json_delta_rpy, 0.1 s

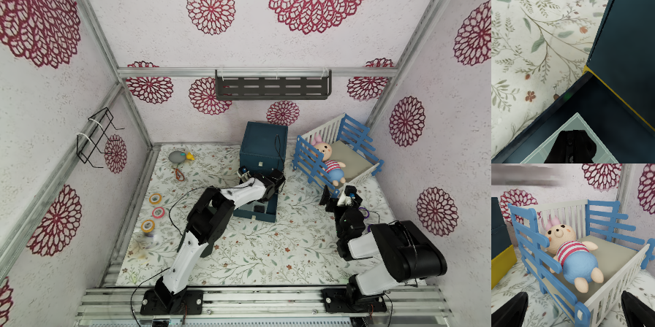R 357 -311 143, 99 -15 -4, -15 -99 -1, 94. L 423 50 44, 56 36 -74, 57 -82 3, 6. Camera -116 62 882, 64 -1 -77, -1 -100 0

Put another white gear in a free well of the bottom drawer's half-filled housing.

{"left": {"position": {"x": -0.3, "y": 0.0, "z": -0.7}, "grip": 0.00}}
